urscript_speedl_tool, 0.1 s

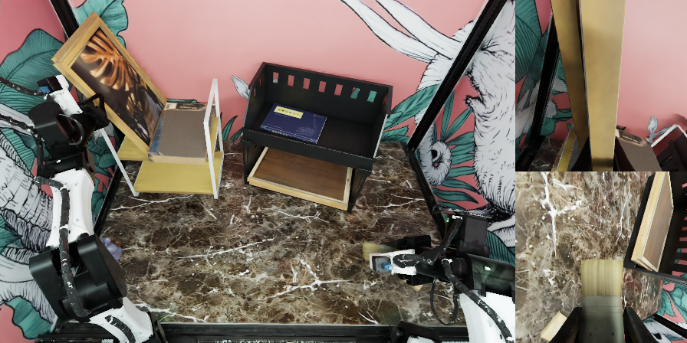R 321 680 304, -36 78 52, -3 -57 82, 37. L -404 471 620, 3 1 100, 91 -41 -2, 14. Camera 880, 0 77 63, 100 0 0

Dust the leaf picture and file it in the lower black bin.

speedl(in_tool([0.000, 0.000, 0.000, 0.00, 0.00, 0.00]), a=5) # right
rq_move(255) # right
speedl(in_tool([0.092, 0.049, 0.002, 0.00, -0.01, 0.15]), a=5) # left
rq_move(255) # left
